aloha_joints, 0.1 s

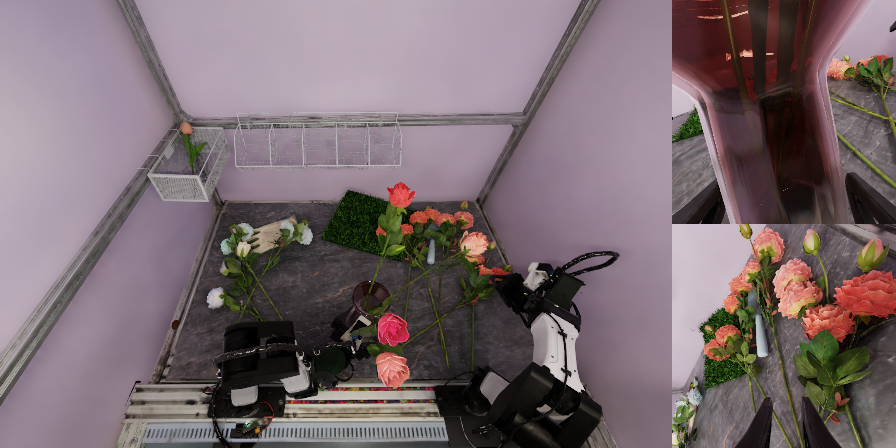R joints -40 60 37 -25 -37 24, 280 -408 143, 80 12 -59, -42 -59 -69, 23. L joints -79 103 16 80 -44 7, 182 -12 102, 83 -56 -9, -56 -80 -19, 86. Camera -121 60 878, 65 0 -76, 0 -100 -1
[-1.381, 1.790, 0.277, 1.402, -0.776, 0.119, 0.92, -0.697, 1.051, 0.652, -0.435, -0.649, 0.421, 0.25]

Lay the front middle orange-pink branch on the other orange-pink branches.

[-1.379, 1.795, 0.267, 1.429, -0.786, 0.114, 0.48, -0.697, 1.051, 0.652, -0.435, -0.649, 0.421, 0.25]
